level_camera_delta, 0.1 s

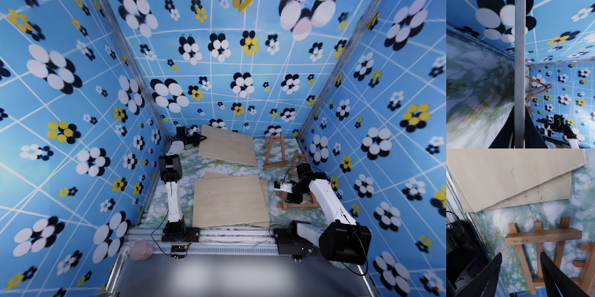R 344 785 289, -20 98 5, 31 2 95, 60. L -156 745 716, 86 30 41, 35 -94 -6, 9. Camera 905, -2 77 64, 100 3 0

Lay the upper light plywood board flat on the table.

R500500500500500500501 L501530489489506494491
